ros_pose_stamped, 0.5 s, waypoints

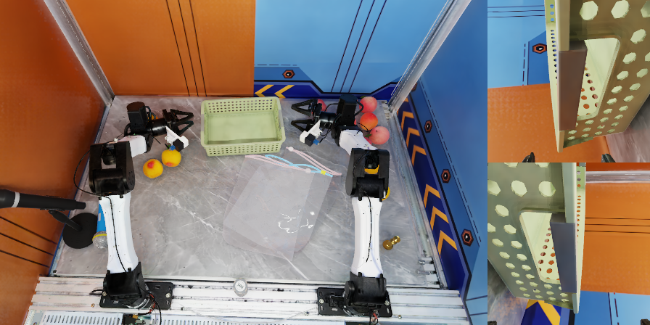R 612 -166 82, 28 96 -10, 1 10 99, 86. L 583 217 81, 44 -89 -14, -4 13 -99, 40. Camera -99 -11 933, 51 3 -86, 3 -100 -1
right_pose: {position: {x: 0.6117, y: -0.1665, z: 0.0825}, orientation: {x: 0.099, y: 0.736, z: 0.662, w: 0.099}}
right_gripper: {position: 0.0864}
left_pose: {position: {x: 0.5830, y: 0.2172, z: 0.0810}, orientation: {x: -0.165, y: 0.737, z: -0.637, w: 0.155}}
left_gripper: {position: 0.0403}

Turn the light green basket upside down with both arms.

right_pose: {position: {x: 0.6117, y: -0.1665, z: 0.0794}, orientation: {x: 0.099, y: 0.736, z: 0.662, w: 0.099}}
right_gripper: {position: 0.0769}
left_pose: {position: {x: 0.5800, y: 0.2172, z: 0.0790}, orientation: {x: -0.164, y: 0.737, z: -0.637, w: 0.157}}
left_gripper: {position: 0.0396}
